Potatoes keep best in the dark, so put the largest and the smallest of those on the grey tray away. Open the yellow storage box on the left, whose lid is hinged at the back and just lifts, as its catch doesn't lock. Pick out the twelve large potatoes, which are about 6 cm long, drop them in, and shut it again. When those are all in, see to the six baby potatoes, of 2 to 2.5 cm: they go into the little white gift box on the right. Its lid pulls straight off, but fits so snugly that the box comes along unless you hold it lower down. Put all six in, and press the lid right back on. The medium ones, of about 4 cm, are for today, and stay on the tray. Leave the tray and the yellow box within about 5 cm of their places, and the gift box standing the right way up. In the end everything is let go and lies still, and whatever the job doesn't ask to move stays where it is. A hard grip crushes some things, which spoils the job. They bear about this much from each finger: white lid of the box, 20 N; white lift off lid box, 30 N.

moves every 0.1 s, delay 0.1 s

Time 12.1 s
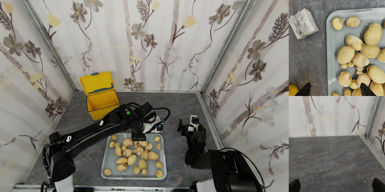C547 R574669355511514598599498489095 L504658327520596521497522402067

L506505473493512507500
L508505474493512507500
L507505475493511507500
L505504476494510506500
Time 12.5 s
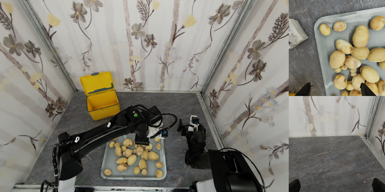C547 R574669355511514598599498489095 L509660321517598514485517403067

L501503480494508505500
L500502481495507505500
L500502483495507505500
L501503483495507505500
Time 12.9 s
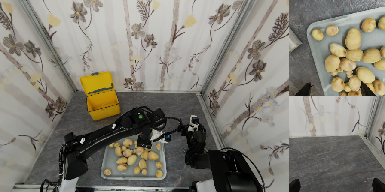C547 R574669355511514598599498489095 L511660318515598512480515403067

L500503482495507505500
L499503484495506504500
L497501486496505504500
L496501488496504503500
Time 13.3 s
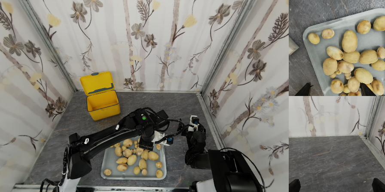C547 R574669355511514598599498489095 L513661316514599509476513404067

L495500489497503503500
L495501489497503503500
L495501489497503503500
L495501490497503503500
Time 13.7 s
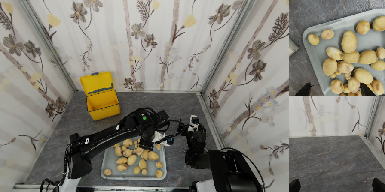C547 R574669355511514598599498489095 L513661316514599509475512404067

L496500491497502502500
L497500494
L498500497
hold
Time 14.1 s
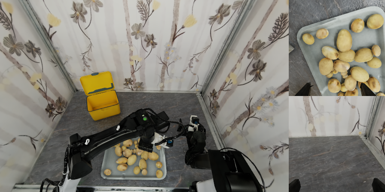C547 R574669355511514598599498489095 L512661313512599506473509404067

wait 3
L503509498500500501500
L507519496499500503500
L510531494498500505500
L512541493497499506500
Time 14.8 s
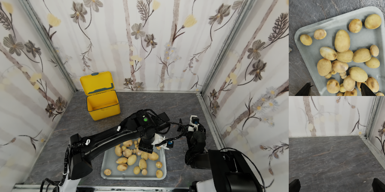C547 R574669355511514598599498489095 L512663312511599505471508405067

L512546494497498506500
L511546496498498506500
L510544498498498505500
L509544499498497505500
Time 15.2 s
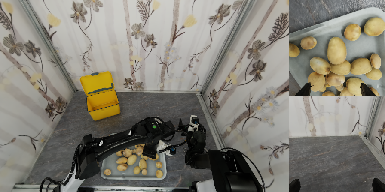C547 R574669355511514598599498489095 L516677309504600501470502405067

L505543500499497504500
L502540501499497503500
L501534501
L502527502
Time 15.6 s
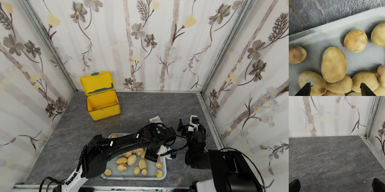C547 R574669355511514598599498489095 L517687308500600499470499404067

L502524503
L502521502
L501520502
L500519502
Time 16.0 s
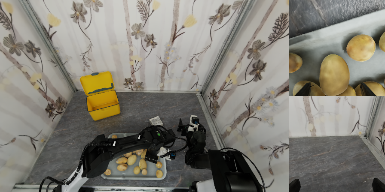C547 R574669355511514598599498489095 L518692309501600500471500404067

L499516501
L498516501
L498516501
L497517500
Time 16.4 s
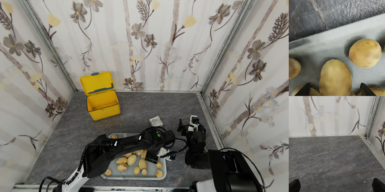C547 R574669355511514598599498489095 L518695309502600500471500404067

L497514501
L497512501
L498510501500499502495
L497510500500499502495
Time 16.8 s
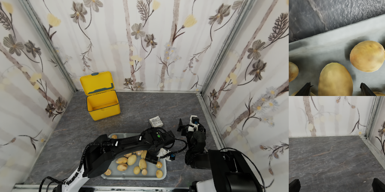C547 R574669355511514598599498489095 L518696309502600500471500404066

L497510500500499503490
L497509500500499502490
L497508500500499502490
L498504501501499502490
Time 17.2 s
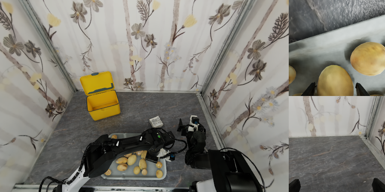C547 R574669355511514598599498489095 L518698309501600499471500404052

L499501501501499501490
L499500501501499501490
L499500500500500500490
L499500500500500500495
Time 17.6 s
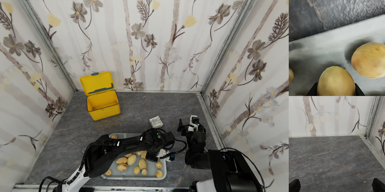C547 R574669355511514598599498489095 L517699309500600500472500404044

L499500500500500500495
L499500500500500500495
L499500500500500500505
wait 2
L499485500
L500470500500499500500
L495448505502491498500
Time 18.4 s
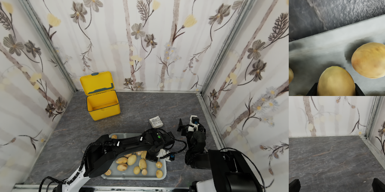C547 R574669355511514598599498489095 L517698309499600499472499404044

L492429511504484495500
L484430520505481493500
L478433527506480491500
L473445535506481491500
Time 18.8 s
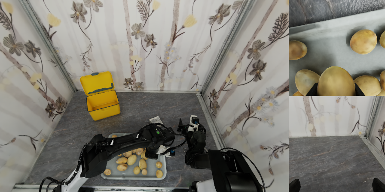C547 R574669355511514598599498489095 L515686311500600501483501401044

L470460536506482492500
L469471534505483494500
L471476533505484493500
L474473535506485491500
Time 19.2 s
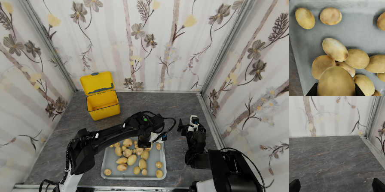C547 R574669355511514598599498489095 L505678322503600504503504400044

L475470537507485490500
L476468538508485490500
L476469537509485490500
L476471536508486491500
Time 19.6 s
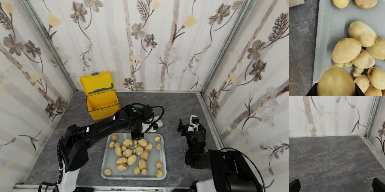C547 R574669355511514598599498489095 L494675334507599509521507403044

L475471536508486491500
L475471538509485491500
L474470538509485491500
L474469537509485491500
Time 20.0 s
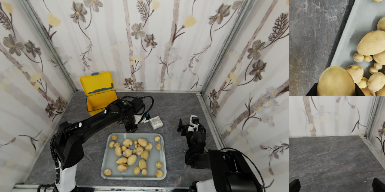C547 R574669355511514598599498489095 L486672343508599512535509407044

L475469537509485491500
L475467538510485490500
L476464540511486490500
L477462542512486490500
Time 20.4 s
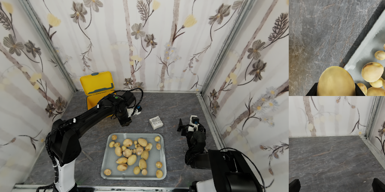C547 R574669355511514598599498489095 L475671353508598516550510414044

L478460542512486489500
L479463542512486490500
L478467541510486490500
L478471541510485491500
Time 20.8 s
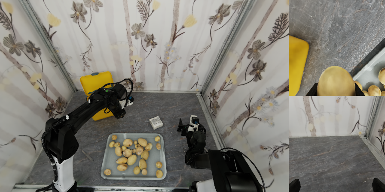C547 R574669355511514598599498489095 L466665364511596524564512424044

L477476542508485491500
L476482541507485492500
L475484541507486492500
L474485539507486492500
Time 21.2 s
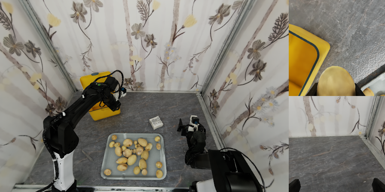C547 R574669355511514598599498489095 L457661376511594531576512436044

L474484540508486492500
L474484541508485492500
L474485542509485493500
L474491540508485493500
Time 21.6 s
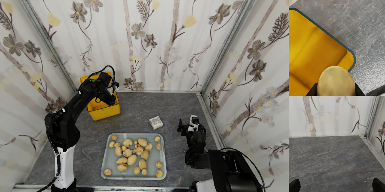C547 R574669355511514598599498489095 L446661389510593536587510451044

L475497537508486493500
L483496528507490494500
L489500525508491494500
L494500523510492494500
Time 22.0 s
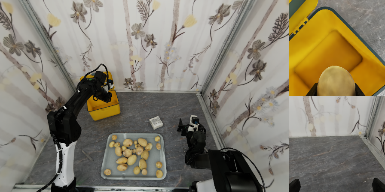C547 R574669355511514598599498489095 L438666395508592537593507463044

L495503523510492495500
L496501519509493496500
L496493520510493496500
L497493518510494496500
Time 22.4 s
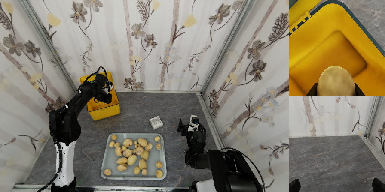C547 R574669355511514598599498489095 L438671397508592539595505468044

L497494515509495497500
L496493513509495497500
L496488514510495498500
L496485515511495498500
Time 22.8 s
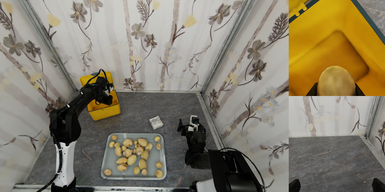C547 R574669355511514598599498489095 L438678397508592539596503473044

L496481516511495498500
L497480513510496498500
L497478510509497499514
L497477509508499499512
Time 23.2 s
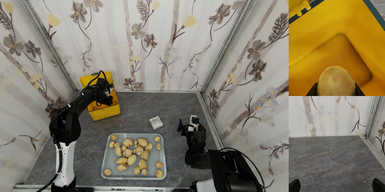C547 R574669355511514598599498489095 L438679399507590542597503477048

L497477507507499499507
L498478505506500499500
L498477505506500499500
L499478505506500499500
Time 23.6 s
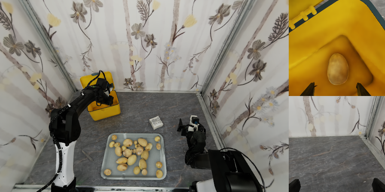C547 R574669355511514598599498489095 L438678400507590543597504477056

L499481505506500499500
L499488505504500499500
L499496503
L500502501
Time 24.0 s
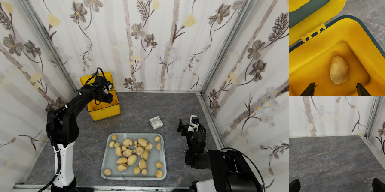C547 R574669355511514598599498489095 L437673401508587548597504478056

L500503501
L501503501
L500503501
L500503501
L501503501
L501503501
L500503501
L500503501
L500503501
L500503501
L501503501
L500502501
L500502501
L500502500
hold
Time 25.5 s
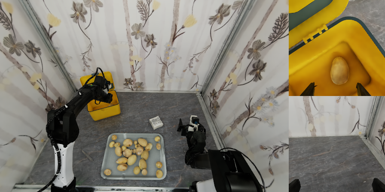C547 R574669355511514598599498489095 L437673401508587548597504478056

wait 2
L502488496497502502500
L503474493495505503500
L509468482493507503517
L515471467490509504517
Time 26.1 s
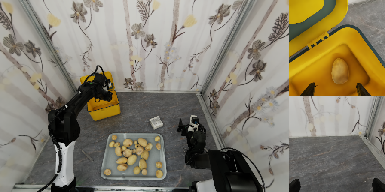C547 R574669355511514598599498489095 L437668403508587548597505476060

L518488452486509505509
L524493446486510505500
L525491445489510504500
L522486445491510504500
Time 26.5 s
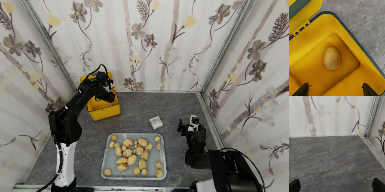C547 R574669355511514598599498489095 L443666393508592538594505468072

L519485448493509504500
L519487450493509504500
L519492450492509504500
L519494450492509505500
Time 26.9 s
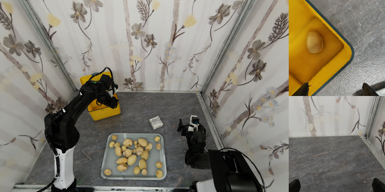C547 R574669355511514598599498489095 L450664380509595529591505458072

L518496449492508505500
L517496448492508505500
L516495449492508505500
L515495450493507505500
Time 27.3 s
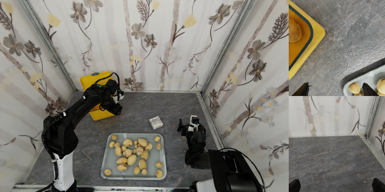C547 R574669355511514598599498489095 L458665367508598520586504449072

L514497450493507505500
L513498449492507506500
L513498450492507506500
L512497451492506506500
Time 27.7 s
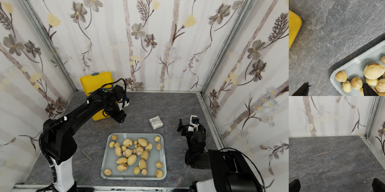C547 R574669355511514598599498489095 L465667354506599513580502440072

L504496462494503505500
L502495464495503504500
L501495466495502504500
L501495466495503504500
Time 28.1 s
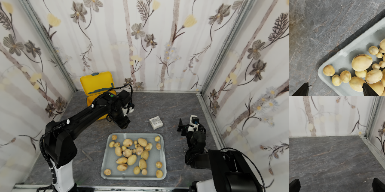C547 R574669355511514598599498489095 L470668345504600507576501435072

L501495470496502504500
L499495472496502503500
L497494475496501503500
L497494476496501503500
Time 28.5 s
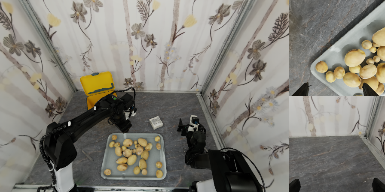C547 R574669355511514598599498489095 L473669340502600504574501433072

L497493476497501503500
L497494477497501503500
L496494477497501503500
L495494478497501503500
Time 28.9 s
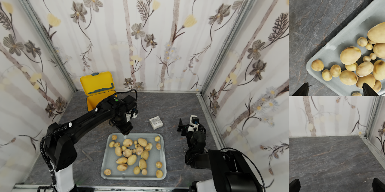C547 R574669355511514598599498489095 L474669337501600502573501431072

L494493480497500503500
L493493482497500502500
L492492484
L492492485
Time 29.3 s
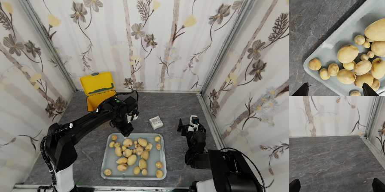C547 R574669355511514598599498489095 L475669335500600501572501430072

L492492485
L492492486
L494493488
L496496492
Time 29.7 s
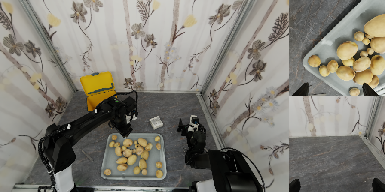C547 R574669355511514598599498489095 L474668333500600500572500431072

L498500495
L499502498
hold
hold
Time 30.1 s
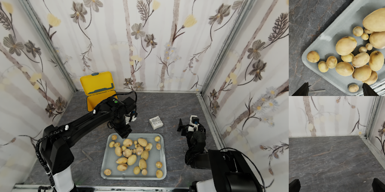C547 R574669355511514598599498489095 L473667331499600499572500431072

hold
L505511499
L510520497
L515531496
L519535499
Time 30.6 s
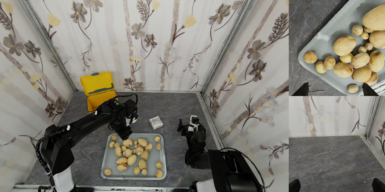C547 R574669355511514598599498489095 L473671329498600498572500430072

L518539503503499499500
L515542505503498499500
L511545507
L508542508
